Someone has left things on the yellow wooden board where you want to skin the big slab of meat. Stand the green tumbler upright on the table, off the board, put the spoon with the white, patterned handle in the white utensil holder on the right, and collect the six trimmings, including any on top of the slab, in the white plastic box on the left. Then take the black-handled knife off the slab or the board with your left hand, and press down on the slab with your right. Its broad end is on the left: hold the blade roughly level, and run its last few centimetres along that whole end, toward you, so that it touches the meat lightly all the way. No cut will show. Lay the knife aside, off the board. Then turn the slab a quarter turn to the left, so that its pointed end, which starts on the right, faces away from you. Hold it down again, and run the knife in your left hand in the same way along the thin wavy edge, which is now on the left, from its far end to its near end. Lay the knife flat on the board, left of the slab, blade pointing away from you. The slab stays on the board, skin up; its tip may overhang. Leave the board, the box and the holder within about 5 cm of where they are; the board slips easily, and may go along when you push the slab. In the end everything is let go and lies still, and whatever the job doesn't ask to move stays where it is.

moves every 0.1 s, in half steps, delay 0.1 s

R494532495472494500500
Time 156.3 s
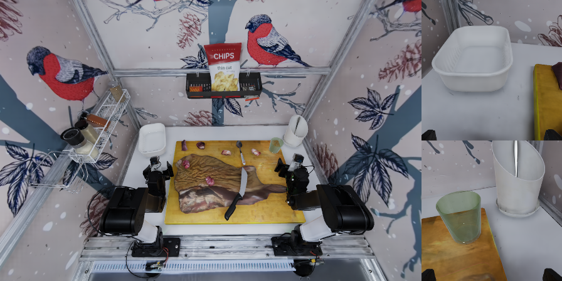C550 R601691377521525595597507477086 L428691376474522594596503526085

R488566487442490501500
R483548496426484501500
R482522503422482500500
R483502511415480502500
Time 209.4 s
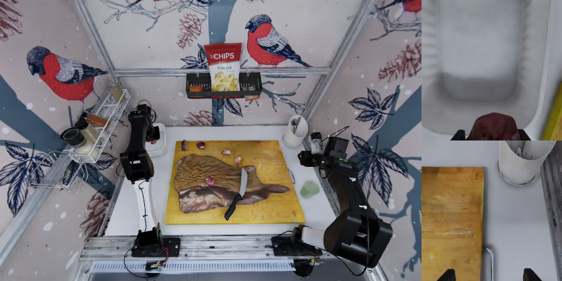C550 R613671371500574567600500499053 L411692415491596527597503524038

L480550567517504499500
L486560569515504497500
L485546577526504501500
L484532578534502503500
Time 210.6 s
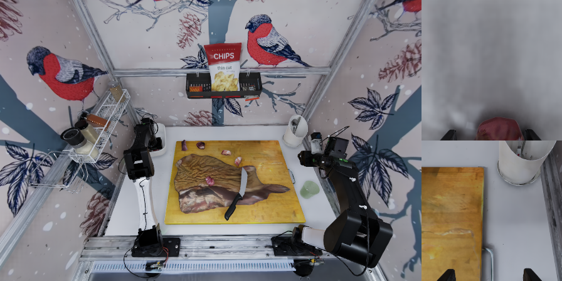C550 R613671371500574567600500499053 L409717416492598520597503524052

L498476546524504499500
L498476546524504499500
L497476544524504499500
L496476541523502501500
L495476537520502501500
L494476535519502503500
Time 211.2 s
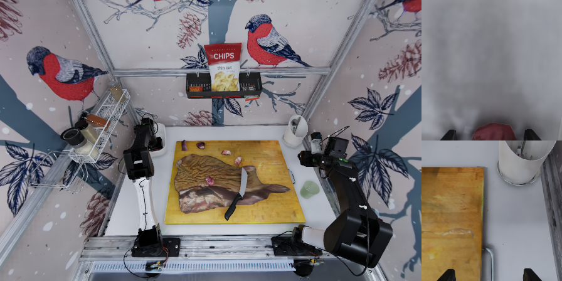C550 R613671371500574567600500499053 L410717419494597524597501523052

L492478528515500504500
L495480519510500503500
L495480512506500502500
L498482506
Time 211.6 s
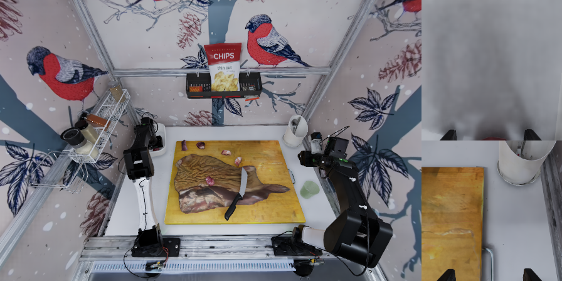C550 R613671371500574567600500499053 L410716422493596528597500522052

L497482503
L497482503
L497484503
L499486502
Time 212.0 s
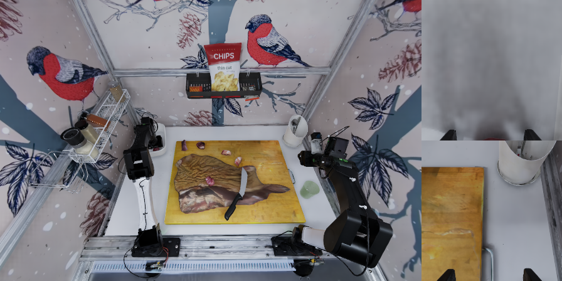C550 R613671371500574567600500499053 L409715422493595530598500522052

L498492499
L500498494
L500502494
L500504494
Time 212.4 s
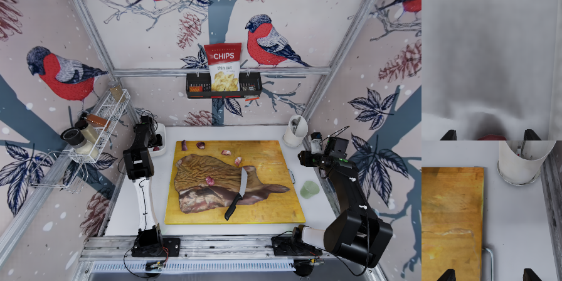C550 R613671371500574567600500499053 L409714423493595530598500522052

L500504497
L500504497
hold
hold
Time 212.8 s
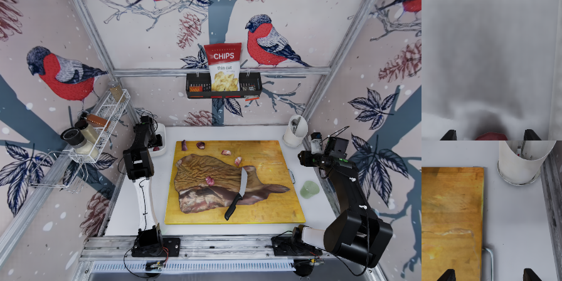C550 R613671371500574567600500499053 L409714422493595530598500522052

hold
L504486480491500498500
L508472460484500497500
L507428464487500497500
L505390475496500499500
L501360493512498502500
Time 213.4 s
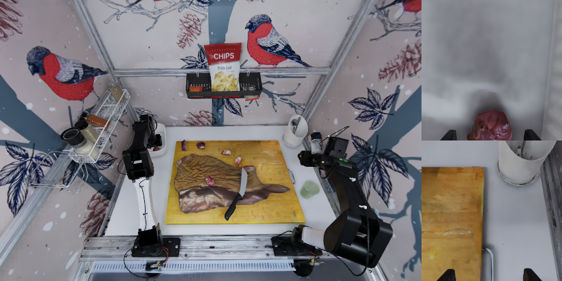C550 R613671371500574567600500499053 L410704420494596527598500522052

L502362491520496504500
L523392488517492504500
L540412499517490504500
L583448510523488504505
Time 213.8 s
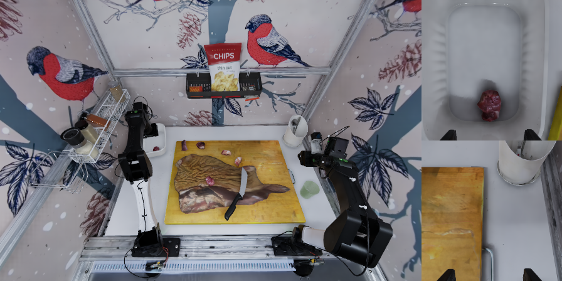C550 R613671371500574567600500499053 L411681419490591540597500524052

L623478515527490502505
L657504506535492498505
L663504511548490496500
L644520506549488492500
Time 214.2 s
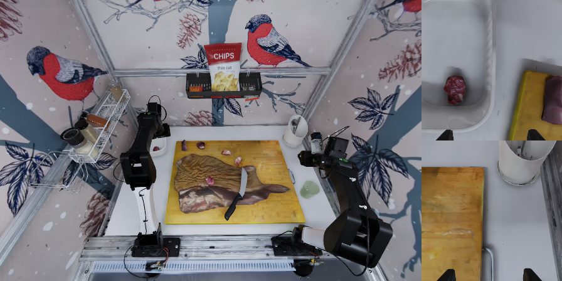C550 R613671371500574567600500499053 L432681414491589544597499522058

L630534504546488489500
L599552494529492490500
L578564482515498494500
L541540495511496496500
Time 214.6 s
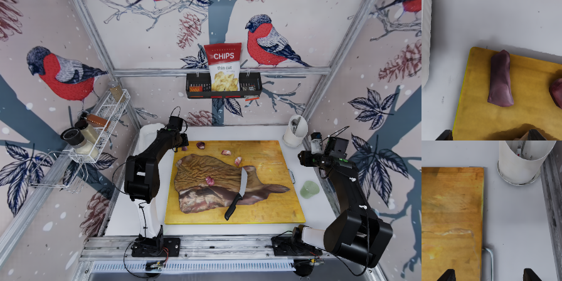C550 R613671371500574567600500499053 L456691407495584554598493519059

L515514507511494499500
L502494520513492497500
L500492518511492499500
L500496513508494499500
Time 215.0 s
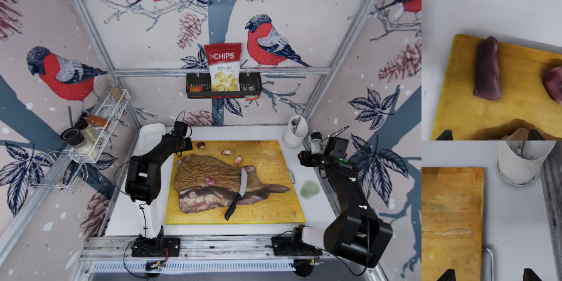C550 R613671371500574567600500499053 L458694406496584555598492519059

L498498512507494501500
L498500509506496500500
L499504504
L500506500
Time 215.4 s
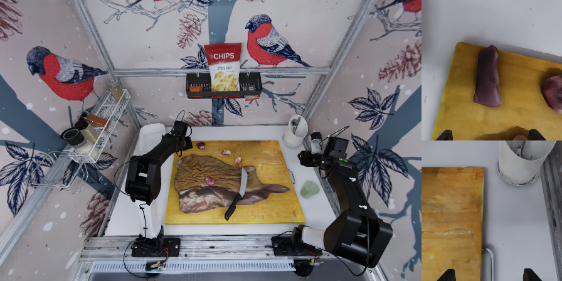C550 R613671371500574567600500499053 L457693408495581558597491521059

L501504498
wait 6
L498516506
L497528513
L498548524499504502500
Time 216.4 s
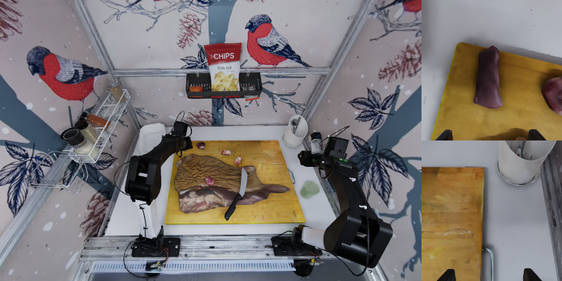C550 R613671371500574567600500499053 L457693408494581559597491522059

L499566533497508500500
L496586536494508500500
L495590537494506500500
L499574536498506499500
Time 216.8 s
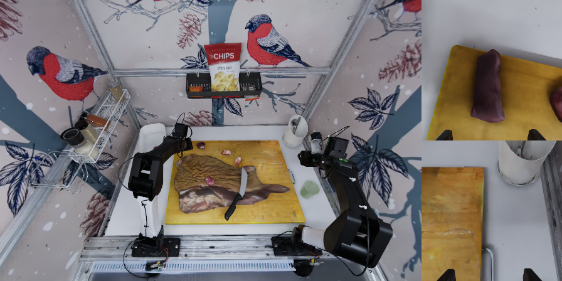C550 R613671371500574567600500499053 L456702412494582557597492521059

L504560532501506498500
L505546531501506498500
L504544529
L503546521
